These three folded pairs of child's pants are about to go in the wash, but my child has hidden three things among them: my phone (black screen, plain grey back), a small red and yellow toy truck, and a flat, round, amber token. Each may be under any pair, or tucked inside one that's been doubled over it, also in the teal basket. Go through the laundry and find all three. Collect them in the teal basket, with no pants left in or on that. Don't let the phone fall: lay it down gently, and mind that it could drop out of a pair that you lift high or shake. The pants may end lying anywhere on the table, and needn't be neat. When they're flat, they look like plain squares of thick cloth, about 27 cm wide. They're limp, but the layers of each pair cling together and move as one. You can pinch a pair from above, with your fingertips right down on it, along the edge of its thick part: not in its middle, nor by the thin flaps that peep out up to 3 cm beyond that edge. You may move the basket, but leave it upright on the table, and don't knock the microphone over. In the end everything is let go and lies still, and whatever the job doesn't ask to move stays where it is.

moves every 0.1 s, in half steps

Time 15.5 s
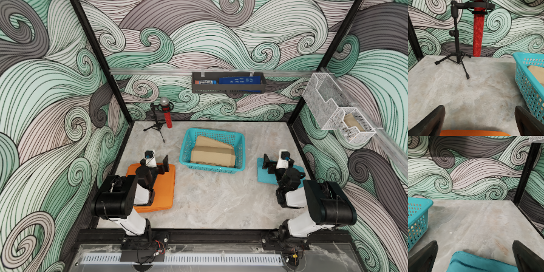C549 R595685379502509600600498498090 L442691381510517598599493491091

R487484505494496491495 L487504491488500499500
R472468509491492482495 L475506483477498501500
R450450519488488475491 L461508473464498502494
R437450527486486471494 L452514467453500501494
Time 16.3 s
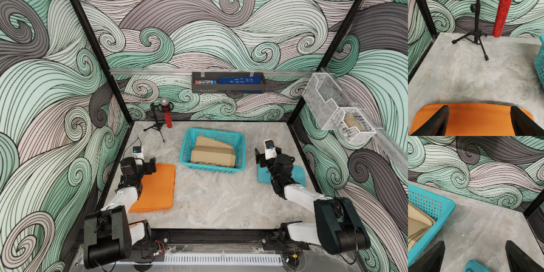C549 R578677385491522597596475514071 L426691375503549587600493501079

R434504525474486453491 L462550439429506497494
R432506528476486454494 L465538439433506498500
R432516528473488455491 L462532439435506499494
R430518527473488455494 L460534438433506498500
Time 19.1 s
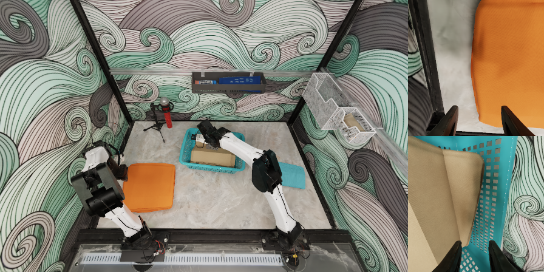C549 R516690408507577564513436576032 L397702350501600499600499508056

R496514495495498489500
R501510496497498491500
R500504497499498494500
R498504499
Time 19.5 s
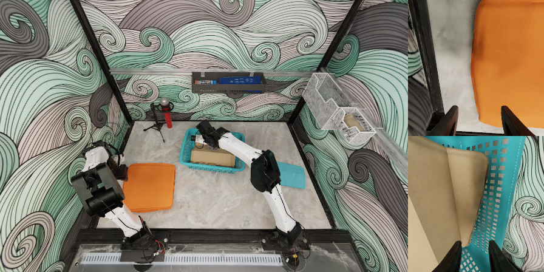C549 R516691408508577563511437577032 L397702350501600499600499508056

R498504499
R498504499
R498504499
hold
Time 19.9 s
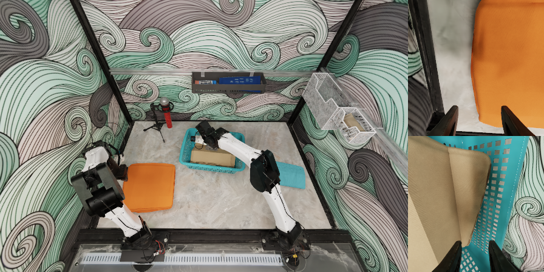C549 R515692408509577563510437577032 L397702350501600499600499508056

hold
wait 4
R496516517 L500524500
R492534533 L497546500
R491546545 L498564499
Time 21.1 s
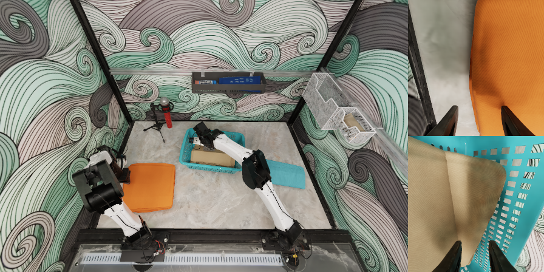C549 R513702414511578562508437577032 L397712351501600500600499508056

R503510531 L497538498
R501510523 L499530494
R502510521 L500532493
R503510519 L503536492
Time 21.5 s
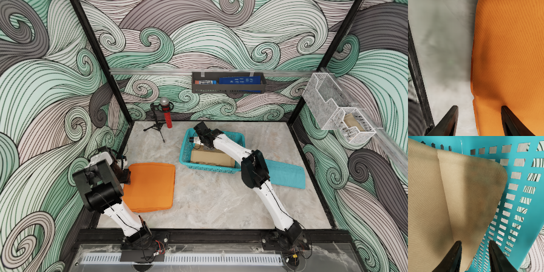C549 R513703416511578562507437577032 L396714351500600500600500508056

R501510523 L503540492
R503512524 L503544492
R503514524 L503548492
R502510518 L503548492495498497500
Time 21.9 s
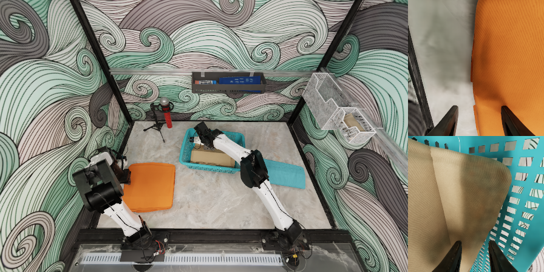C549 R513706418511577562507437577032 L396714351500600501600500508056

R501504516 L502546490494498498500
R500498514501500506469 L502546490494498498460
R499496512501500506469 L502546490494498498460
R500502510501500506487 L496546488492498501462
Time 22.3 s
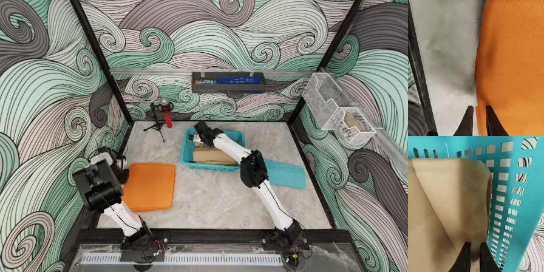C549 R512703420509576564510435575009 L395715352498600502600502508014

R510522500494500498492 L510542482492500494482
R510520500496500499493 L515540481491500492492
R510516500496500499493 L516540480490500490492
R509514497 L516538480490500490492
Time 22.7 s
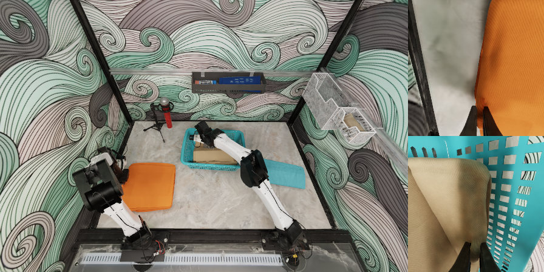C549 R512705421508576564511435575009 L394715352497600502600503508009

R506510495 L516538480490500490492
R506508492496500495493 L518538481490500490492
R506508492496500495493 L518538481490498490492
R506508492496500495493 L516538480490498490492
R506508492496500495493 L516538480490500490492
R506508492496500495493 L516538480490500490492
R505506493 L516538480490500490492
R503504495 L518538481490498490492
R503504495 L516538480490498490492
R503504495 L516538480491498492492
R503504495 L516538480490498490492
R503504495 L516538480490498490492
R503504495 L516538480490498490492
R502504497 L516538480490498490492
R504504498 L516538480490498490492
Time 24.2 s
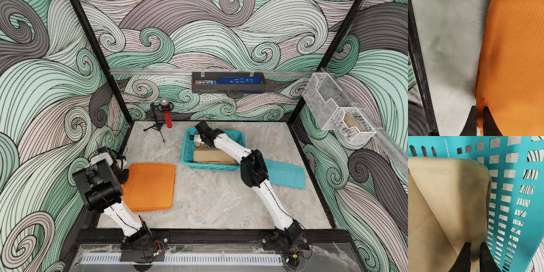C549 R513705421508576564511436576009 L394715352497600502600503508009

R504502498 L516538480490498490492
R502504497 L516538480490498490492
R502504497 L516538480490498490492
R501504498 L516538480490498490492
R501504498 L516538480490498490492
L516538480490498490492
L518538481490498490492
L516538480490498490492
L516538480490498490492
R500468490502498501493 L533508481490498490492
R501436481503498502493 L548478480490498490492
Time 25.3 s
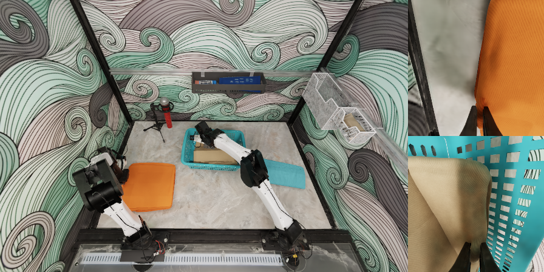C549 R513705420509577564510436576009 L395715352497600502600503508009

R502392472507500505493 L561444482491498492492
R503350468511500508493 L574410481491498492492
R495356482516500511493 L555418487496498495492
R489322492526500518493 L551408489498494496492
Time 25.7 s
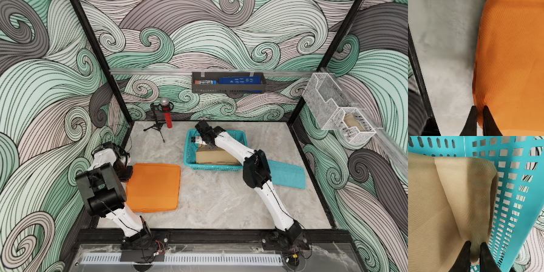C549 R516700413514581557505442581009 L403705351498600500600502506009

R484342509530502523492 L536442486496492495492
R481354521533504526492 L525460488498494496492
R472362529535504530492 L516476491500494497492
R468326524540504533492 L528448491
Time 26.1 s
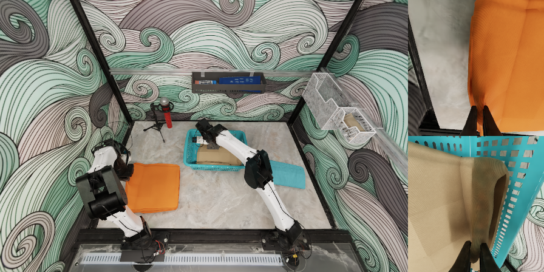C549 R518696410516582555503444583009 L405701350499600498600501507009

R467328526540504533492 L527448492
R468334529542504534492 L523452494
R469354530540504533492 L513470495
R476322524548502536493 L531446490505496496492
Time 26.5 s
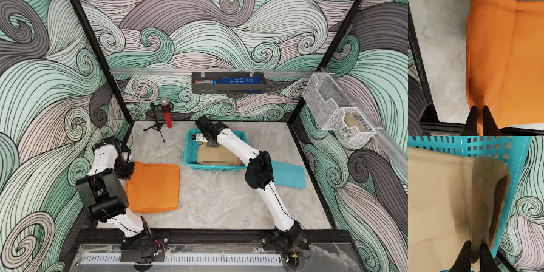C549 R518689409515581557503442581009 L408697350499600498600501508009

R476332524548502533492 L530448492505498496492
R475338526545502534492 L526452494507498497492
R473352535545504534492 L516470494
R478324531551502535492 L533448491507498497492
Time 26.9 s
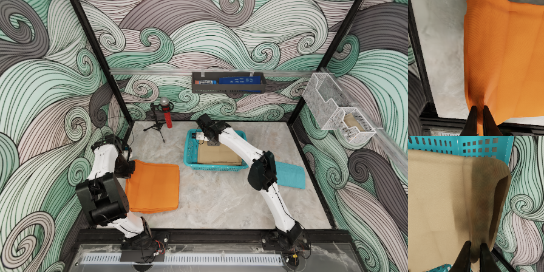C549 R518684408513579560502439580009 L410692349499600500600501507009

R478330531549502534492 L532450493507498497492
R478334531549502534493 L529452493507498497492
R477346533546504535492 L516468494504496498492
R481318528554502535492 L536444486512498496492
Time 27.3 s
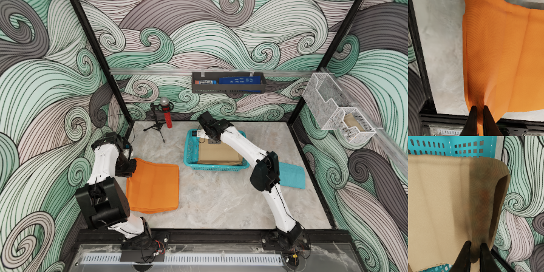C549 R518678408511577563502436577009 L413687349499600502600501507009

R479330527551502535492 L535448488511500498492
R479334527550502537492 L531452490511500498492
R478346528545502536493 L516468494507498497492
R481316523554500538492 L534446490512498496492
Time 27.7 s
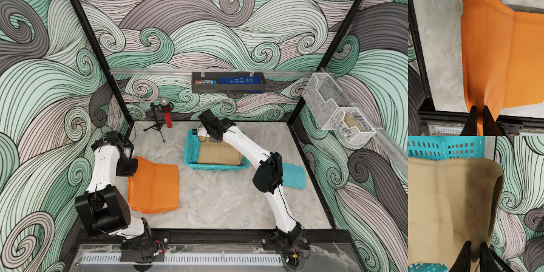C549 R519672408510574567501433574009 L417683348499600506600500506009

R478324524551502538492 L533448491512498496492
R478326524550502540492 L529452493512498496492
R476336527549504541492 L514466498509496497492
R473348528546504539492 L507482500506496499492
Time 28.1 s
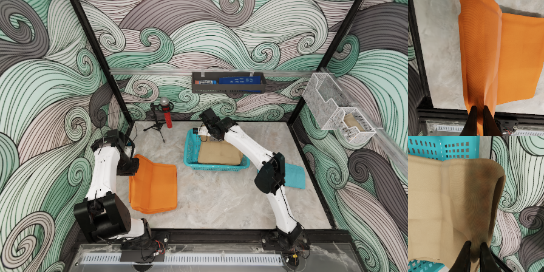C549 R519669407509572568500431573009 L420678346500600509600499506009

R473352528546504539492 L506484502506496499492
R473352528546504539492 L505484503506498499492
R475358526544504538492 L505484503506498499492
R481326521549500539492 L531448495516500499492
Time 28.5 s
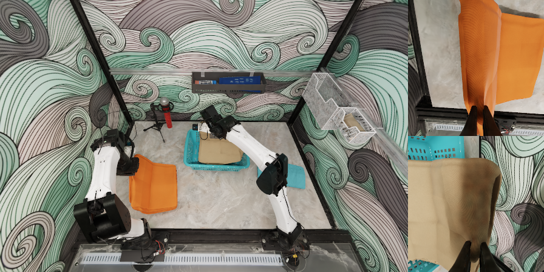C549 R519660408505567574504426567009 L421677346501600509600499507009

R482358519542500531492 L531454495514502500492
R488354514542496527492 L551426487523502499492
R495358511541494521492 L562414477524500497492
R497348508545490519492 L579400474527502497492
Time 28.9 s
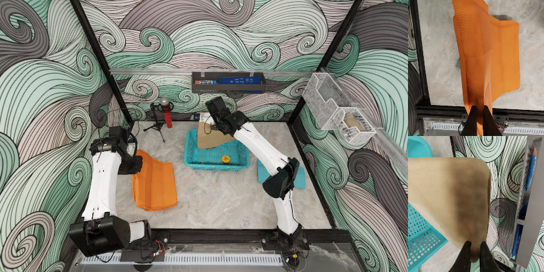C549 R520641407499555583510417555009 L430664343500598521600499503009

R523338509547490520492 L591402471528500495492
R548336509548490519492 L595414469526498494492
R565372511534492514492 L587450470511494491492
R574416523521494508492 L578474476498490489492
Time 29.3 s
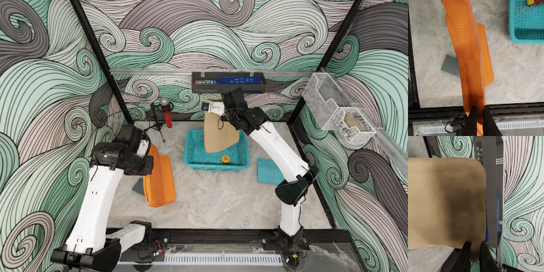C549 R530619404495541591513410541009 L447650337508594534600493495009

R566458531508492503492 L567490484490488490492
R556488532501490498492 L570508488485490490492
R557500527498488499492 L572522491485490490492
R560492520500490500492 L571532493487490491492
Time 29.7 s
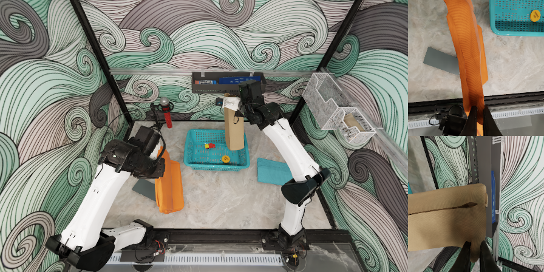C549 R544617407498544590510410543009 L460649332514595528599487495009

R565486516502490501492 L570548498486490495492
R566484517503490502492 L568564504486490500492
R565492519502488501492 L568570511487490501492
R564498520500488500492 L564576520491490506492
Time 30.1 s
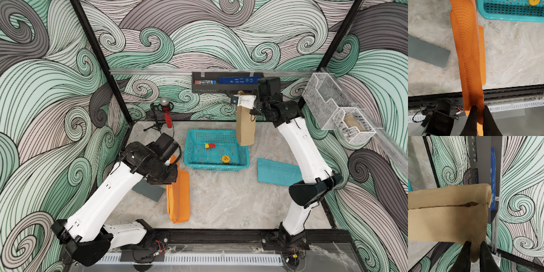C549 R559615407501546589508411546009 L470657328515597518599485496009

R563500522498488499492 L559580524494490508492
R559500524498486499492 L555584526496492509492
R562496523501486498492 L553588525496492509492
R562488523503486500492 L552590524496492509492
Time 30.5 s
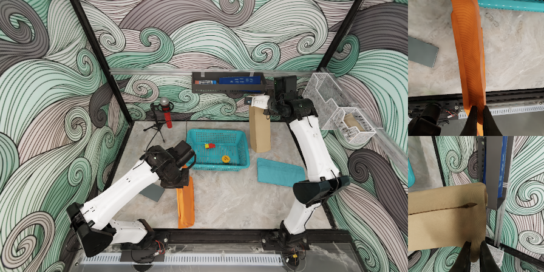C549 R573618407503552585505415552009 L479668329512598513599488498009

R562480523506486499492 L548590522495494511492
R562482523506486499492 L548592519495494511492
R561494528504486498492 L546594518494496513492
R560510532501486498492 L546596515492496511492
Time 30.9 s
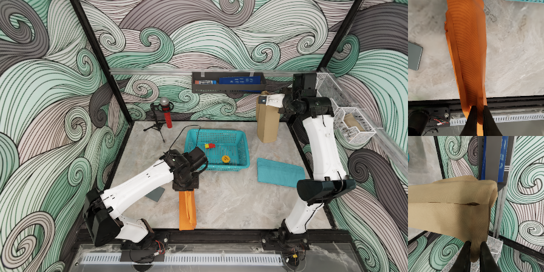C549 R587616406505553585503415553009 L487679330509599509600490500009

R553534537496486499492 L544600511491496513492
R546552539493486500492 L541606507490498515492
R539566542490486500492 L540602501488498514492
R527590545485486504492 L536600501488498514492
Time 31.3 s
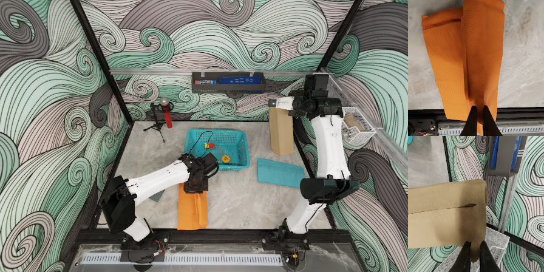C549 R598621406507558581501419558009 L496692332506600505600494501009

R517604546484486506492 L536600498488498514492
R507606546485488507492 L534598497488498514492
R502606553487488508492 L519574497490498510532
R500594559493490507492 L505548496493498507532
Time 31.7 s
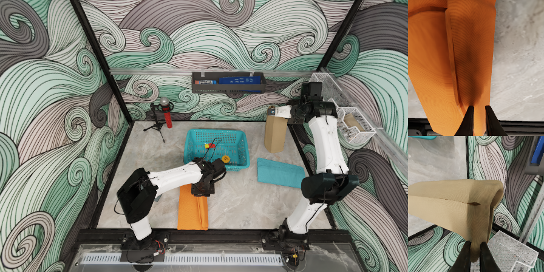C549 R600636406505570572500428570009 L501702332502600500600498502028

R503588563494492508492 L497530498497500505523
R502592577500492507492 L492526497497500508500
R503594587504492508492 L491526496497500508500
R503592594510492507492 L491526496497500508500
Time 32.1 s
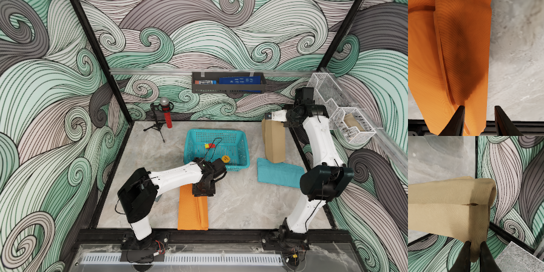C549 R601649411505574567500433574009 L502703332502600500600498502040

R502580606514492508492 L491524496497500508500
R499572614519494508492 L491522496497502508500
R497576613514494508492 L492516497
R497580610514494508492 L494508498
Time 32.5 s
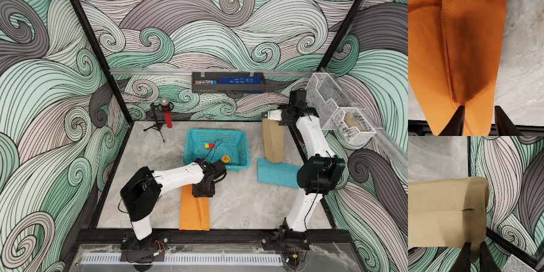C549 R602656423504569572499428569009 L501705331500600499600500502040

R493584607511494508492 L498504499
R495588601509494508492 L498504499
R493600598507494507492
R492606592507494507492
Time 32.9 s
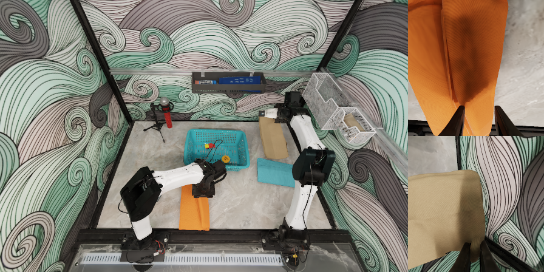C549 R603663435505565576499424565009 L501705331499600499600501502040

R491606586506494509492
R489608582504494508492
R487610581504494508492
R488606577504494508492
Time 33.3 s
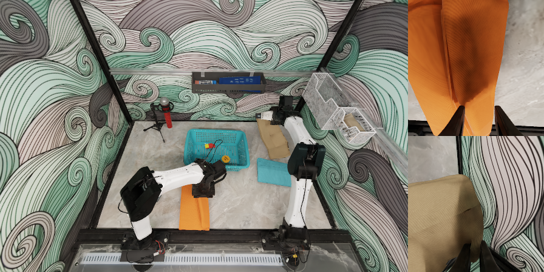C549 R603676445504565576499424565009 L501705331499600499600501502040

R487604574507496507492
R486602569507496507492
R489598561507496507492
R491582552507496507492
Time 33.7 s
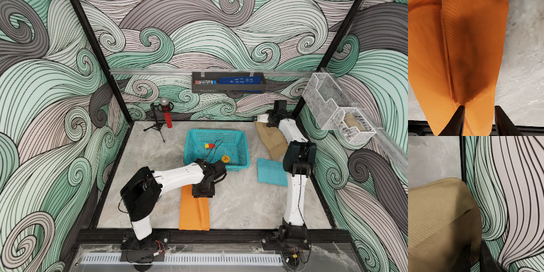C549 R603688451504566575498425566009 L501705331499600499600501502040

R491572545507496507492
R490564542507496507492
R490562542507496507492
R490564539507496507492
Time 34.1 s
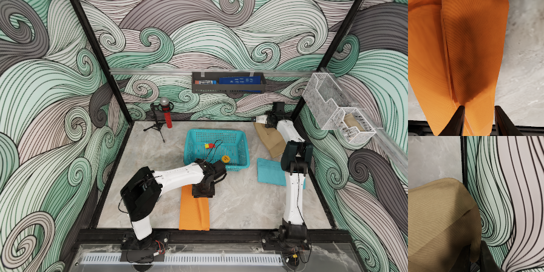C549 R603692455504565576498424565009 L501705331499600499600501502040

R489564534506496509492
R487564530504496508492
R487564530504496508492
R486566527504496508492
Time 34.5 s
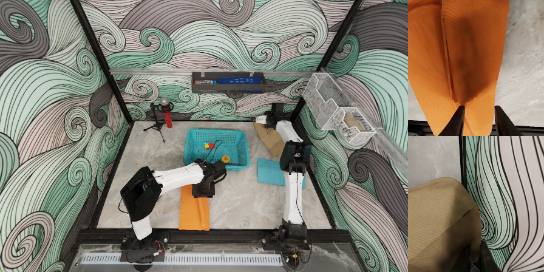C549 R604694457505564577498423564009 L501705331499600499600501502040

R484570526503494509492
R484566523503494509492
R485564521501494508492
R485560519501494508492
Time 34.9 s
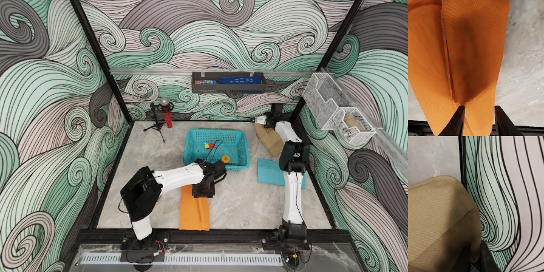C549 R604696458505563577498423564009 L501705331499600499600501502040

R483558517500494510492
R483558515500494510492
R483558515500494510492
R484554513500494510493
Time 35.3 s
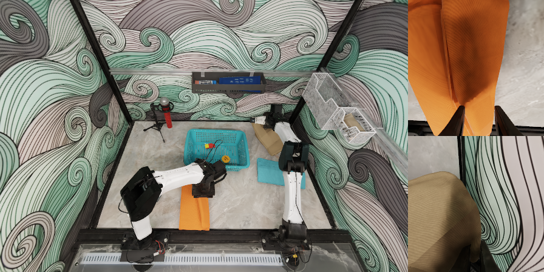C549 R603698459504562578499422562009 L501705331499600499600501502040

R485544507497494508493
R489526502498496506492
R494502501
R499478502
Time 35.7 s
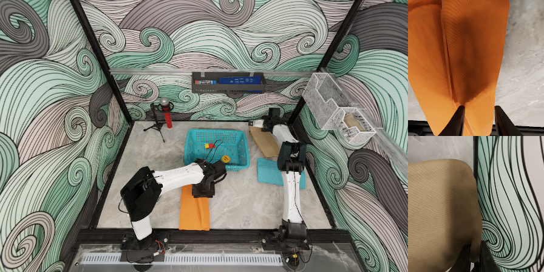C549 R602706459500565576501424565009 L501705331499600499600501502040

R500476503
R502478501
R503478500
R503480500
